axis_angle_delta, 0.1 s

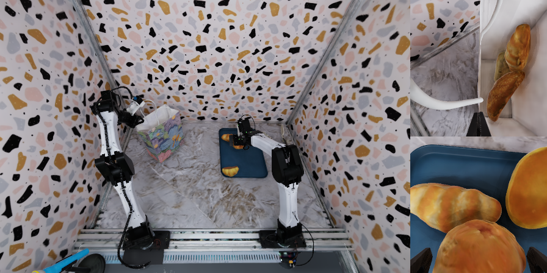R 534 -173 56, 57 3 -82, 6 -100 1, 98. L 502 377 260, 52 -43 -73, -60 -80 4, 2. Camera -133 64 896, 64 -2 -77, -1 -100 2

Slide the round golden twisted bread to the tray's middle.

right position: -0.2 0.1 -1.5; rotation: 0.39 0.62 0.69 1.4; gripper: 9.8
left position: 0.0 0.0 0.0; rotation: 0.18 0.53 -0.83 0.1; gripper: 0.0
